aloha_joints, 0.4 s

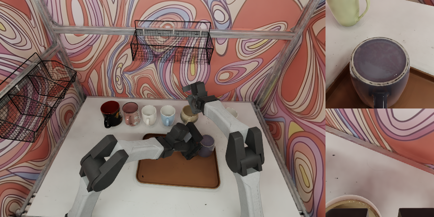R joints 19 131 118 -31 13 -9, 568 -153 105, 73 3 -68, 28 -92 27, 5. L joints -47 123 82 7 14 9, 355 -130 40, 36 -75 -55, -90 -44 0, 45. Camera -85 -11 790, 69 5 -72, 6 -100 -1
[-0.822, 2.140, 1.425, 0.114, 0.250, 0.160, 0.61, 0.339, 2.294, 2.051, -0.532, 0.220, -0.164, 0.07]

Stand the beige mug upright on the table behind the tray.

[-0.826, 2.162, 1.441, 0.165, 0.243, 0.149, 0.61, 0.346, 2.311, 1.993, -0.465, 0.221, -0.166, 0.00]
